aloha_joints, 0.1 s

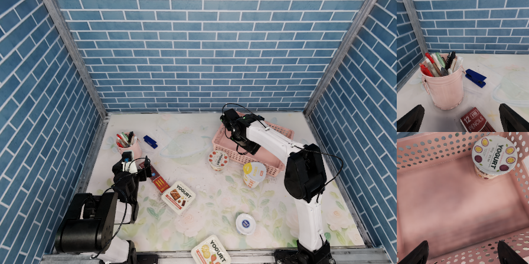R joints 30 123 107 -63 33 70, 444 -166 121, 39 -40 -83, -71 -70 1, 79. L joints 1 88 12 66 -5 1, 364 321 122, 98 9 -18, 9 -100 -3, 92. Camera -115 77 874, 64 -2 -77, -2 -100 1
[0.016, 1.528, 0.205, 1.153, -0.088, 0.015, 1.00, 0.524, 2.149, 1.873, -1.101, 0.577, 1.222, 0.86]

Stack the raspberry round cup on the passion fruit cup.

[0.016, 1.528, 0.205, 1.153, -0.088, 0.015, 1.00, 0.685, 2.137, 1.895, -1.183, 0.545, 1.306, 0.85]
